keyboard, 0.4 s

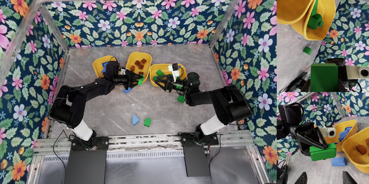R 101 710 460, -95 4 32, 29 52 80, 48. L 1 735 480, 90 37 25, 25 -88 40, 31. Camera 896, -1 88 48, 100 1 0

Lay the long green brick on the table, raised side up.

R> a9 f1 w2 q1 x1 L> d7 r6 w3 k3 q2 l4 x31
